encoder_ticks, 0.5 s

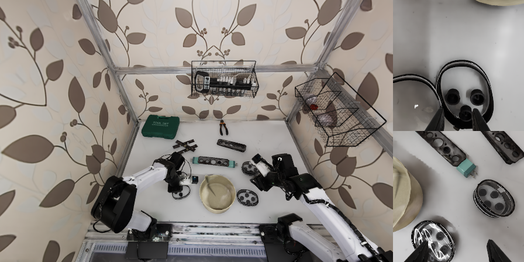R joints 15 49 39 -46 -13 -18, 211 -205 149, 48 36 -80, 60 -80 -1, 61. L joints -27 82 44 -46 7 61, 203 176 48, 4 -16 -99, -100 -4 -3, 29. Camera -145 48 887, 66 4 -75, 1 -100 -4
2217,2608,2491,1525,1905,1848,61,1736,2985,2545,1524,2130,2737,29

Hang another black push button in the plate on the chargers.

2217,2608,2491,1525,1905,1848,60,1752,2958,2494,1561,2106,2751,29
